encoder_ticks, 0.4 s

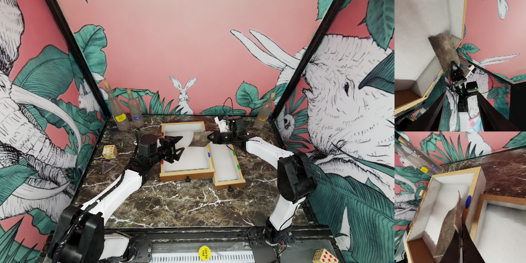R joints 17 104 73 -9 -29 22, 454 -86 154, 51 64 -57, 31 -76 -57, 2. L joints -22 80 50 10 25 -106, 365 67 235, 61 -73 -29, 49 6 87, 55. Camera -96 69 869, 64 -10 -77, -10 -99 5
2242,3235,2878,1949,1719,2301,2,1795,2957,2621,2167,2328,840,55

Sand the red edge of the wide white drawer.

2272,3180,2891,1926,1736,2362,0,1795,2957,2621,2167,2328,840,55
